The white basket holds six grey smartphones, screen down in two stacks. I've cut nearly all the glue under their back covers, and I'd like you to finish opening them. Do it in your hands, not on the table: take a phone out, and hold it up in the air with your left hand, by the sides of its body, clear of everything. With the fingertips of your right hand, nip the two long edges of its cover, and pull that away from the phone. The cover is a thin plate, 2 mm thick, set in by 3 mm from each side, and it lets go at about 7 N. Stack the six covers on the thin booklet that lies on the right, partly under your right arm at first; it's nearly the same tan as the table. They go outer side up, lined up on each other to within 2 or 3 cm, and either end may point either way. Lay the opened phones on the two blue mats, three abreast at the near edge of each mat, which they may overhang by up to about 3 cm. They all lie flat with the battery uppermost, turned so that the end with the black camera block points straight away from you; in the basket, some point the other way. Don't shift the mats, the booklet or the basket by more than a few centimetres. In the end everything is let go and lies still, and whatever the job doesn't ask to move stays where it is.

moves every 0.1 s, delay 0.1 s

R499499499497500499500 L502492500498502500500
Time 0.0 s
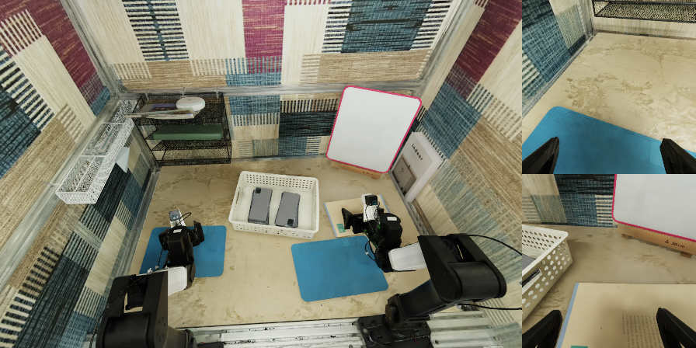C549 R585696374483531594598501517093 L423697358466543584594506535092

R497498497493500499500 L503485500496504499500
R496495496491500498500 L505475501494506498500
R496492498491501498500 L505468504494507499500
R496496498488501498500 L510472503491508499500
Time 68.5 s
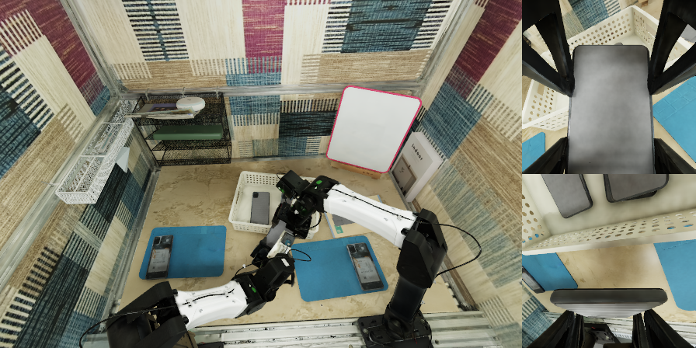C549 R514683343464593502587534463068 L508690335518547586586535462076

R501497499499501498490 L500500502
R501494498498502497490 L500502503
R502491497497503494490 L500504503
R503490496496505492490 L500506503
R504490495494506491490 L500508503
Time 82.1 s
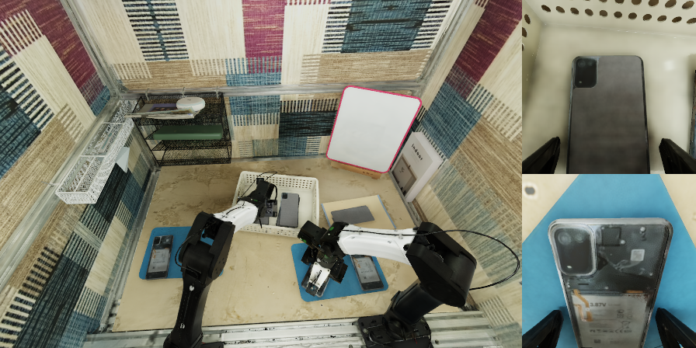C549 R547717323501600500416501555091 L496715388504582557600500494091

R500502502 L497510493
R501502501 L497510493
R500502501 L498508494
L499505497
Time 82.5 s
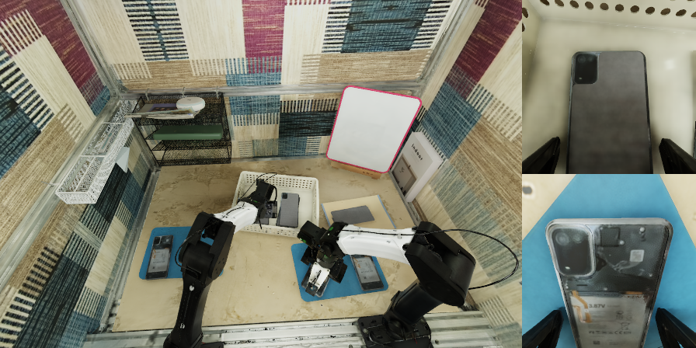C549 R547717323501600500416501555091 L495716387503582557600500494091

L499502499
hold
hold
hold
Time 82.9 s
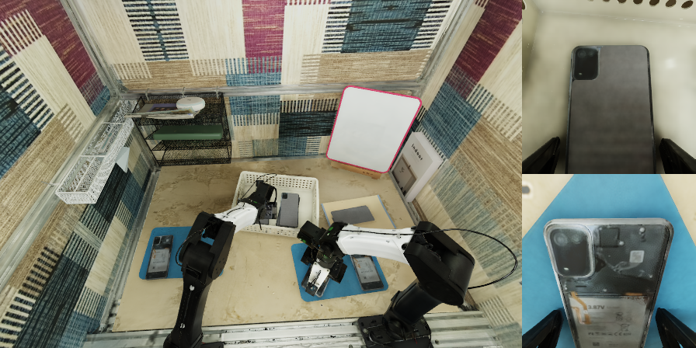C549 R547717323501600500416501555091 L495717387503583556600500494091

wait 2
R500500500500500500469 L499499500500499500468
R500499500500500500469 L499500500500499500468
R500500500500500500482 L500500500500500500483
R500500500500500500484 L500500500500500500484
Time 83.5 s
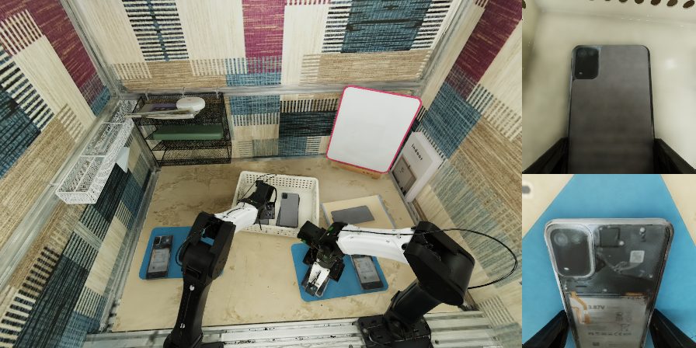C549 R547717323501600500416501554076 L495717387503583556600500494076

R500500500500500500484 L499500500500500500484
R500500500500500500484
R500488500 L500490500
R500476500 L500480500
R503467500500514500490 L500461500
R505460502501527501490 L500443501
R509464502501545501490 L500421502
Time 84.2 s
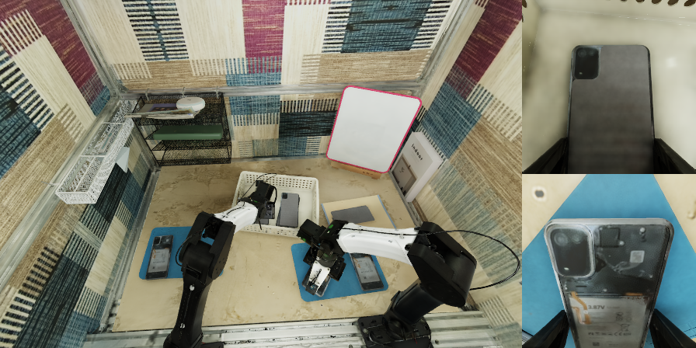C549 R548713323502600499419502558076 L494717386502584554600501495076

R514470500500558500490 L501401506504500499490
R516479499500565500490 L506399494510502499490
R515483499500569500490 L509408476513505500490
R514486500501571501490 L511436452515508502490
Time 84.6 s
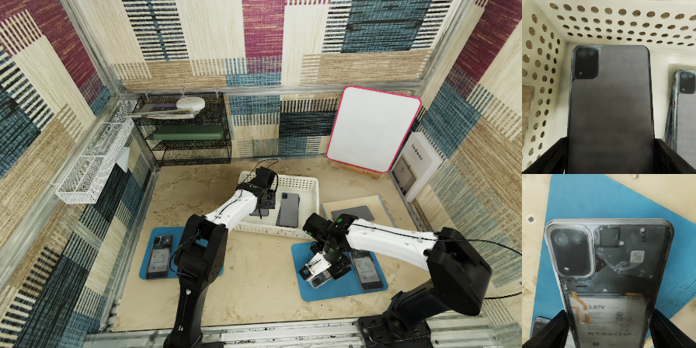C549 R552707323502600499457502590076 L495698386501584554600502494076

R514489500501572501490 L516460440515511504490
R515492499501572501490 L519476440519513505490
R515494498501573501490 L521476447524514505490
R515495498501573500490 L521471458529515503490
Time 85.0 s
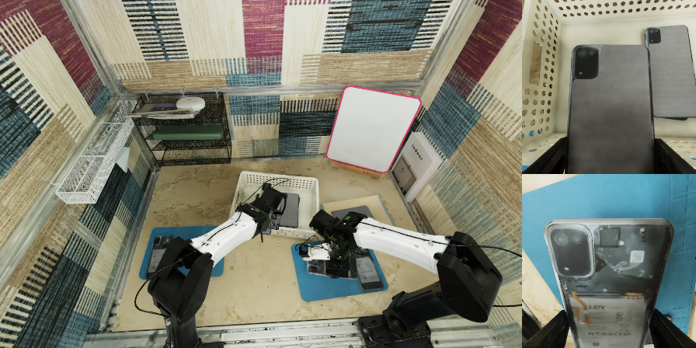C549 R556705323502600499522501598076 L498694362502581559598511482076

R514494499501573501490 L521465467533515501490
R514494499502573501490 L520465473534514500490
R514495500502573501490 L520468475533514501490
R512501500502563500490 L519467481530512499490
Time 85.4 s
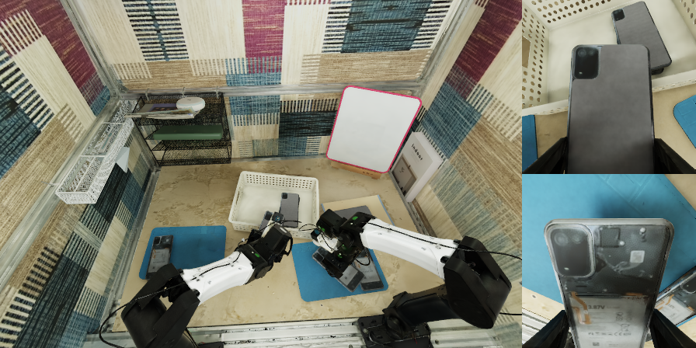C549 R561705322501600498578500562076 L502697343509569572591523466076

R509507501502553500490 L518465487527509497490
R505515502503535501490 L516462495524506495490
R501519505504522502490 L514463498521504494490
R498518508505513502490 L511464502517502494490
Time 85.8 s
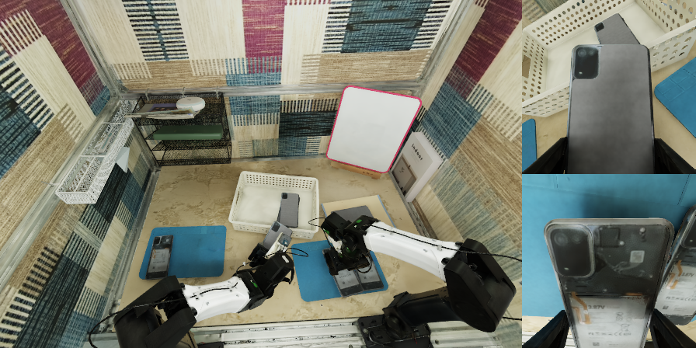C549 R564709320502600496598499521076 L505698334515557581585534459076

R497517510505508502490 L508466506513501493490
R496510510505505502490 L507467509511500493490
R497504509504504502490 L506469508509499493490
R497499509504503501490 L506472507508499493490
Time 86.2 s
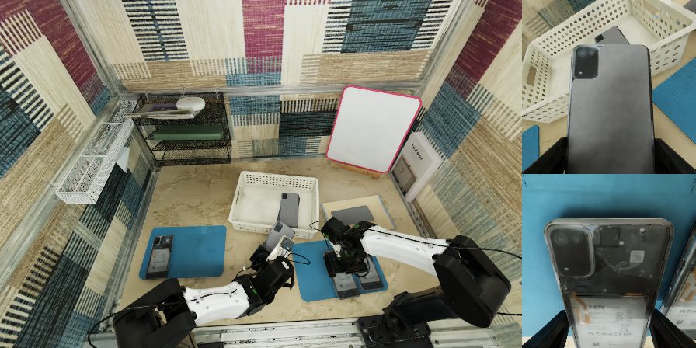C549 R564714320501600496599499515076 L506696334517552584584537460076

R498499508504503501490 L505473507507499493490
R499499507503503500490 L506476506507500494490
R499498506503503500490 L505483504505500496490
R500498505502502500490 L504491503502500498490
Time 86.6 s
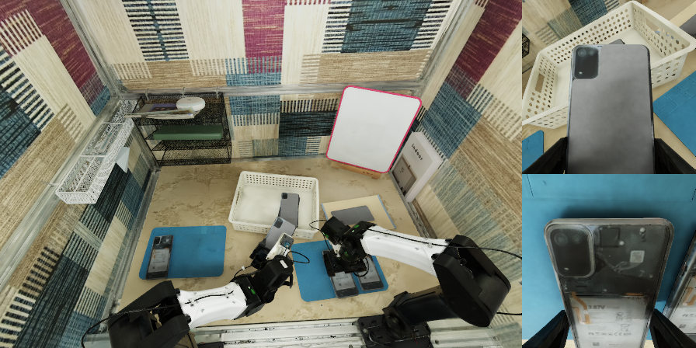C549 R564715320500600498599500514076 L507691335519547586586535462076

R500498504 L502497501
R500498504 L503498500
R499498503 L502498500
R499498503 L502499500
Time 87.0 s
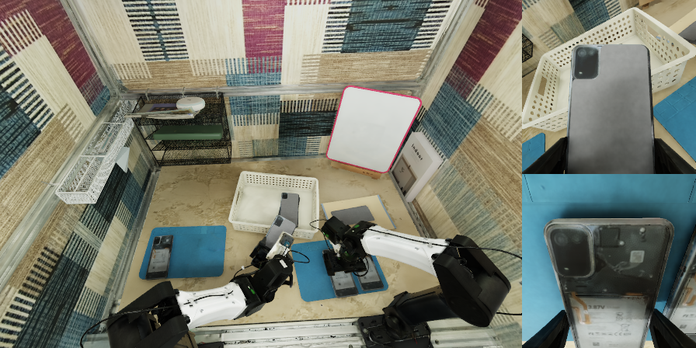C549 R564715321500600498599500512076 L507690336519545587586535463076

R499498503
R499498503
R499498503
R499499502
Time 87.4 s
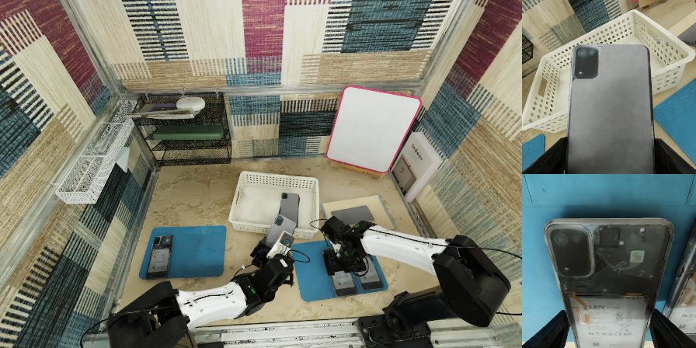C549 R564715321500600499599500512076 L507689336519545587586535463076

hold
hold
hold
hold
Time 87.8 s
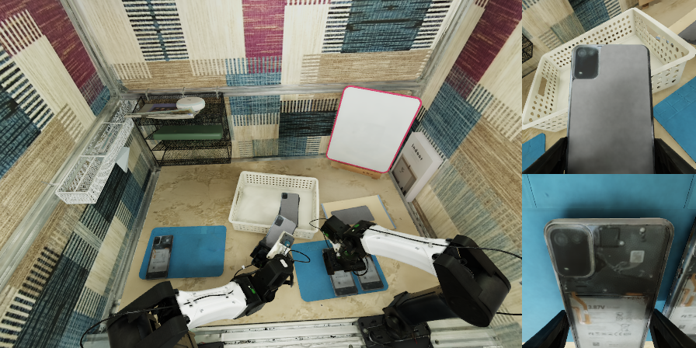C549 R564714322500600499599500512076 L507690336519545587586535463076

R500505500
R500510500
R501511499
R502511497
R504508495499500499514
R505507494499500499510
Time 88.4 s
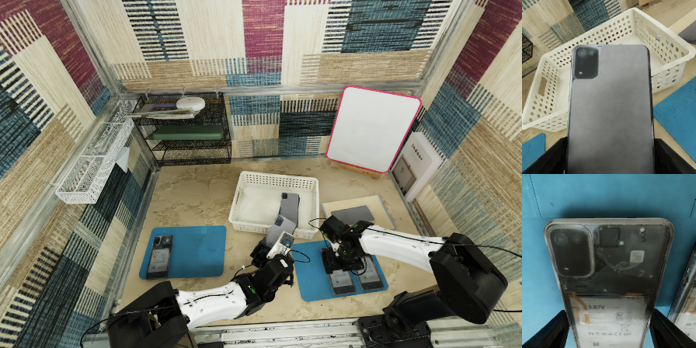C549 R563716323499600500599501512077 L507690336519545587586535463076

R505507494498500499508
R505507493
R505507492
R505506493
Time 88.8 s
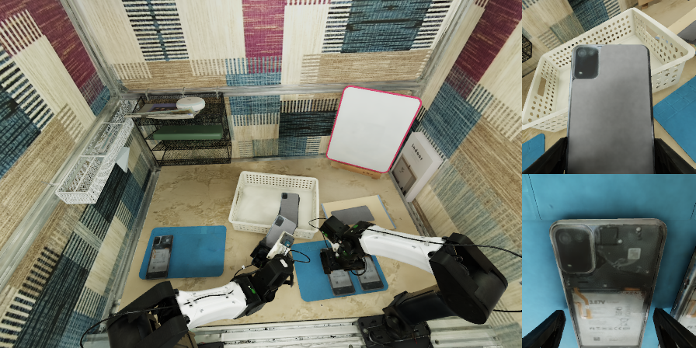C549 R563716323499600501599501512086 L507690335519546587586535463076

R503487496
R501468498
R497450507500503503500
R493438516500506506500
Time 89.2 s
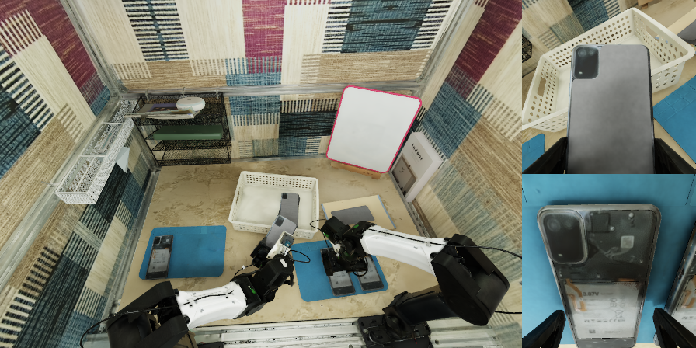C549 R564713322500600499599500511086 L507690335519546587586535463076

R492437522498511509500
R492440522495513510500
R488442521493515512505
R484444521491516512505
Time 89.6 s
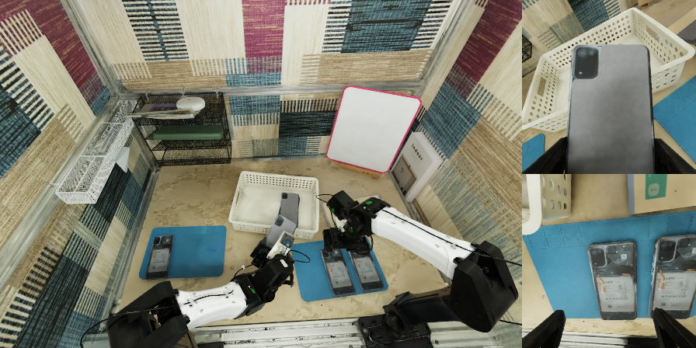C549 R561693333491599505600509500087 L507690335519546587586535463076

R474448518491516513500
R465450515491516514500
R454456508492516514500
R445461505492516513500
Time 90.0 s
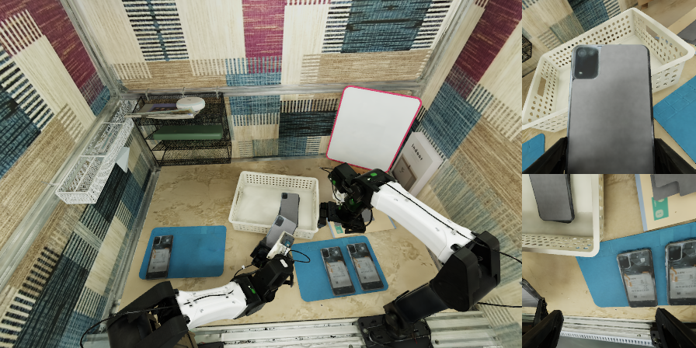C549 R553677343479598504596521484090 L507690335519546587586535463076

R437469500492515512500
R434474500492515512500
R440490496493514509500
R445503494495511507500
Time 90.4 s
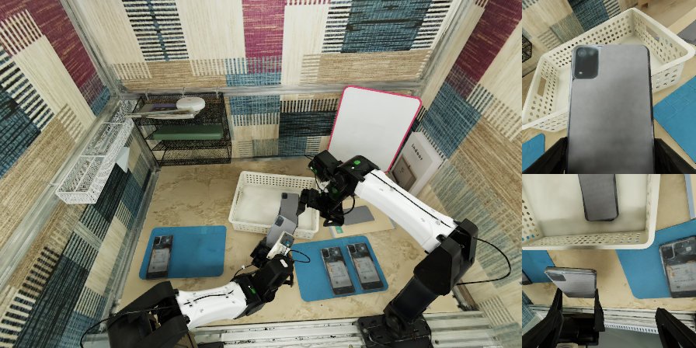C549 R534668346469595503591531472090 L507690335519546587586535463076

R453517492497508505500
R456525494499506505500
R467527498500505503500
R474524501500504503500
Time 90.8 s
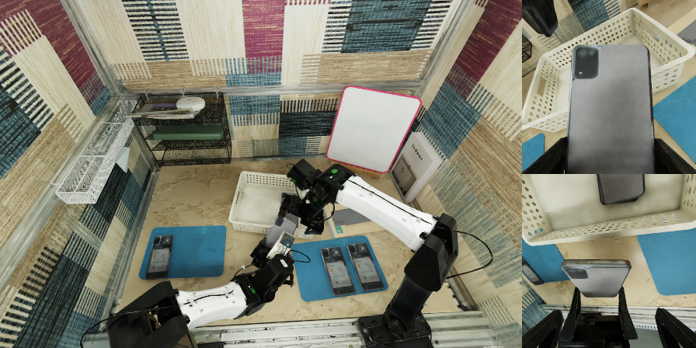C549 R521674342466594501588532466090 L507690335519546587586535463076

R480520505501503503500
R483518505502502503500
R486512504502501502500
R489507503
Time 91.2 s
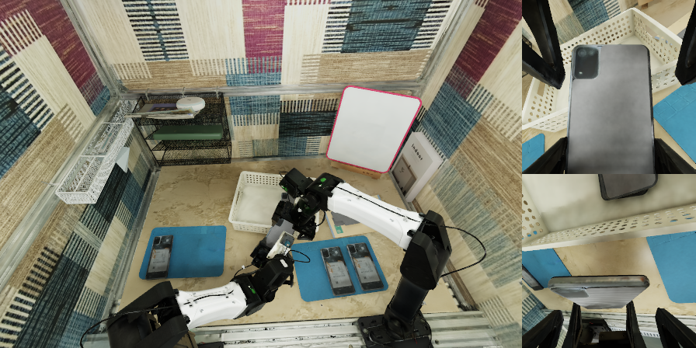C549 R517681342465594501587533463090 L507690335519546587586535463076

R491502502
R494501501
R495501500
R495501500
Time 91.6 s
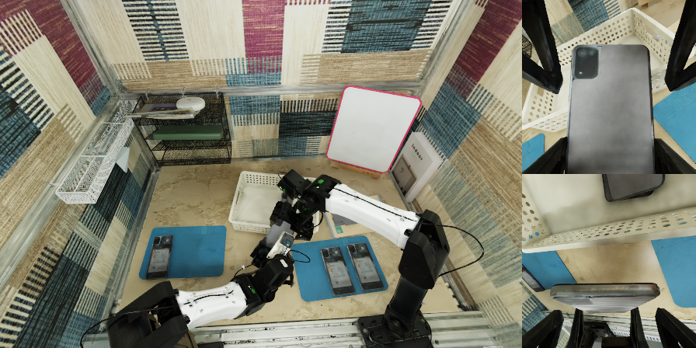C549 R515682343464593502587534463090 L507690335519546587586535463076

R496501499
R497501500
hold
hold
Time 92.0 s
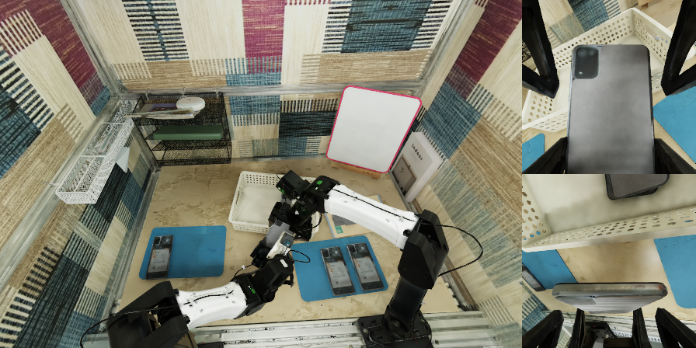C549 R514682342464593502587534464090 L507690335519546587586535463076

hold
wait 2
R501500500500500500482
R501501501500500500482
R501501501500500500489
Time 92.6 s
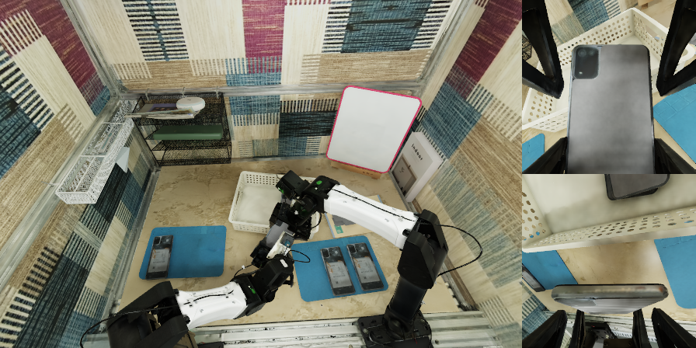C549 R514682342464593502587534464078 L507690335519546587586535463076

hold
R501502501
R501503502
R501505502
R501506502
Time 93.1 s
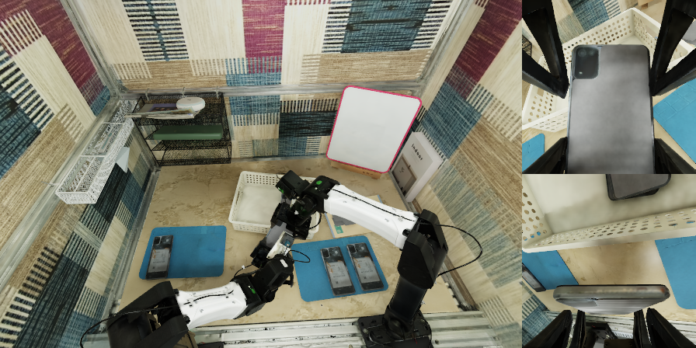C549 R514682343464593503587534464073 L507690335519546587586535463076

R501505501
R500505501
R501504501
R501504501
R501504501
R501504501
R500504501
R501504500
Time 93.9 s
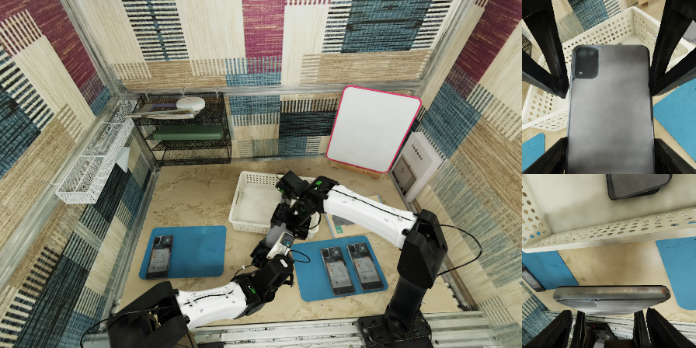C549 R514683343464593502587534464073 L507690335519546587586535463076

R501503501 L501498501
R501502501 L501498501
L501497501
L501497501
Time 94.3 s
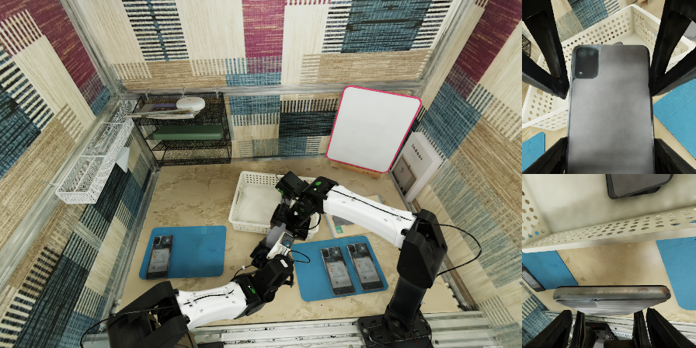C549 R514683342464593502587534464073 L507691335519547586585536462076

L501497501
L501497501
L501497501
L501497501
L501497501
L501497501
L501497501
R501501501500501500520 L501497501
R501501501500501500520 L501497501
R502501501500501499512 L500497502
R505503500500501497500 L499496502
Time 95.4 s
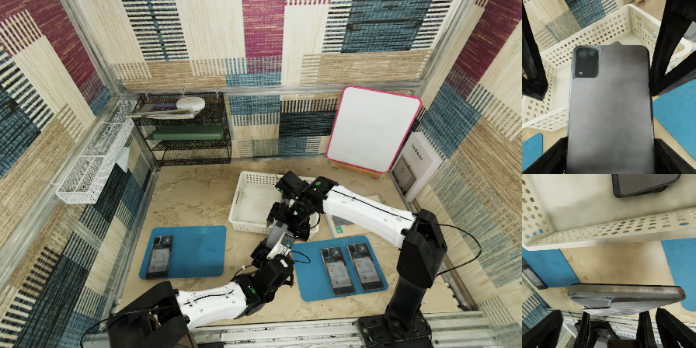C549 R512683343462592502586536465091 L508691335520547586585535461076

R506503500500501497500 L499496502
R505502500 L499496502
R503499497
R498491493 L496509498498500504490
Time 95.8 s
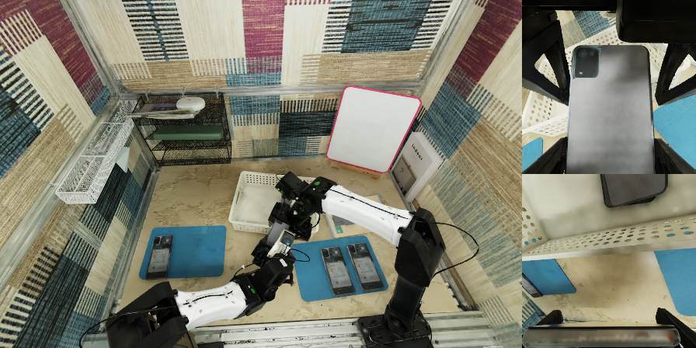C549 R515685344466594503587532463091 L509687336521542588588532464076

R495489492499499503500 L495515496496501506490
R496489493499499503500 L495515496496501506490
R497489493499499503500 L495515496496501506490
R497489494499499503500 L495514496496501506490
R497489494499499503500 L495513496497501505490
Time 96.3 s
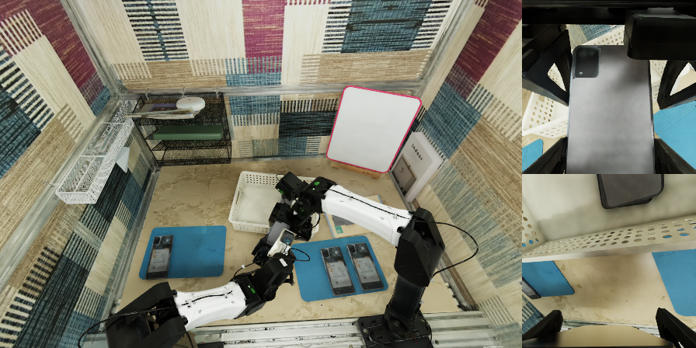C549 R515686344467594503587532463092 L509687336521542588588532464076

R496489494499499504500 L496511497497501504490
R496489495500499504500 L497509498498500503490
R496489496500500503500 L498508498498500503490
R496490497501500503500 L499506498
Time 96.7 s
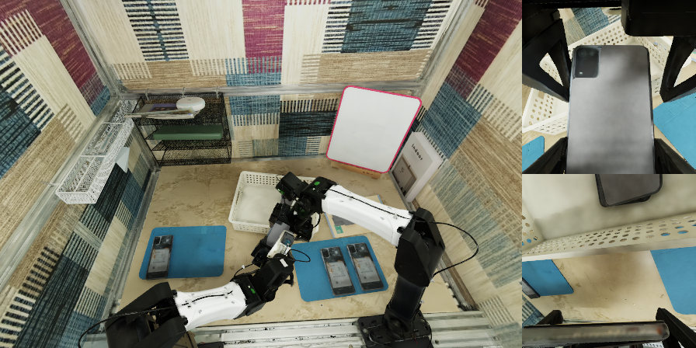C549 R515685344467594502587531463092 L508688336520544587586534463076

R496492499 L500502499
R496494501
R497497502 L501498501
R498498502 L501498501
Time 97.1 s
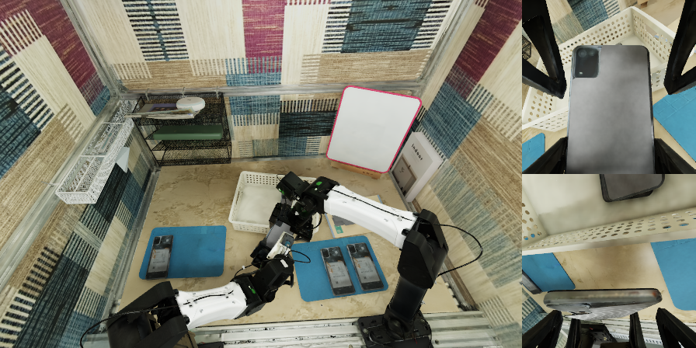C549 R515683342466594502587533463092 L507690335519546587586536462076

R498498503 L501498501
R498499503 L501498501
R498499502 L501498501
R498500502 L501498501
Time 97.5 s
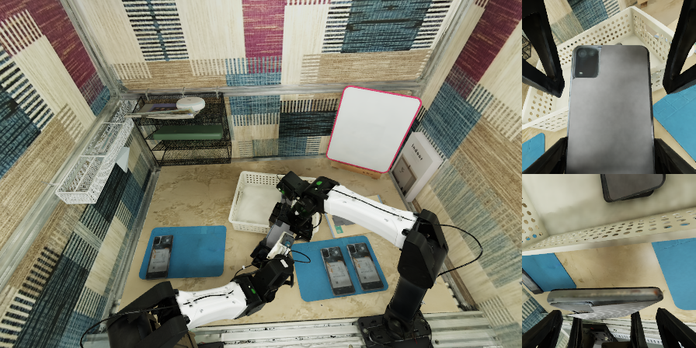C549 R515683343465594503587533463092 L507690335519546587585536462076

L501498501
L501497501
L501497501
L500497501
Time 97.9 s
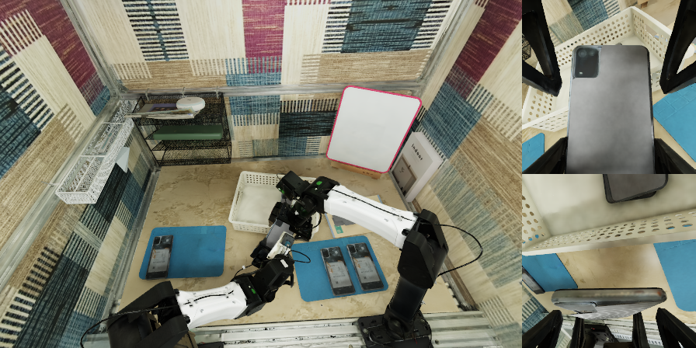C549 R514683343465593503586534463092 L508690335519546587586535462076

L500498501
L501498501
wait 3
R501501499500500500481
R501501498500500500480
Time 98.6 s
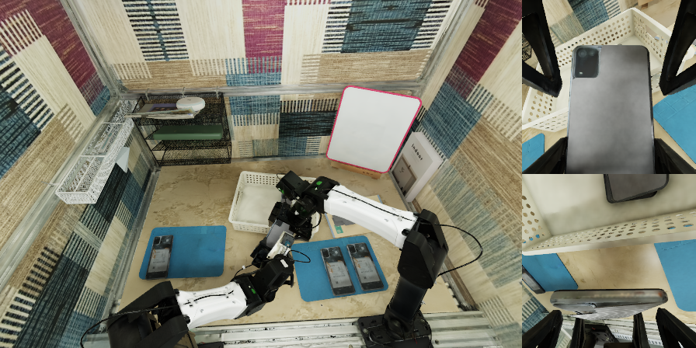C549 R514683343464593503586534463088 L508690335519546587586535463076

R501501498500500500489
R501501498
R502502498
R502502499
R502504500
R501505500
R501505500
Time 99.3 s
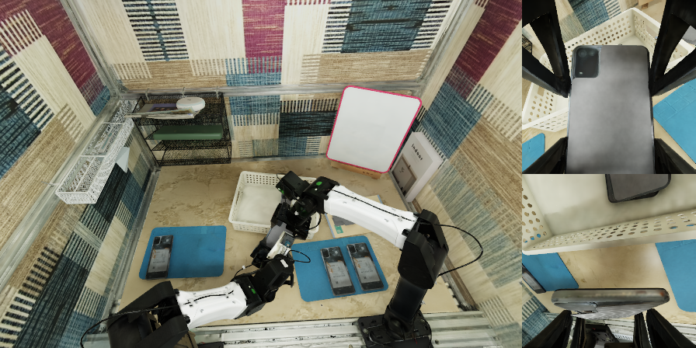C549 R514683343464593504586535463073 L507690335519546587586535463076

R502505500
R501505500
R502505500
R502504500
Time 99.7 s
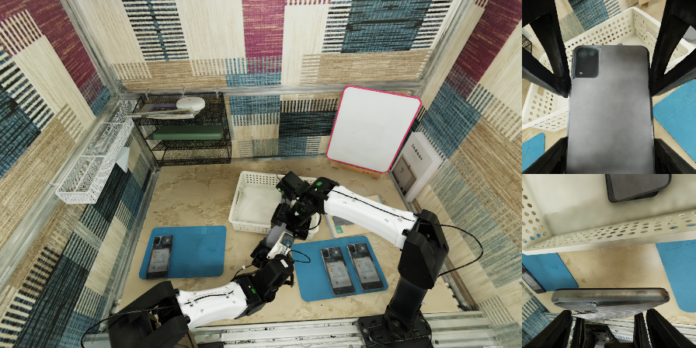C549 R514683343464593504586535463073 L507690335519546587586535463076

R502503500 L501498500
R501502500 L501497501
R501502500 L501497501
R501502500 L501497501
R501502500 L502497500
L502497500
L501497501
L501497501
L501497501
L502497500
L501497500
L501498500
L501498501
L501498501
L501498501
L501498500
L501498500
L501498500
L501498500
L501498500
R501501500499500499487 L501498501
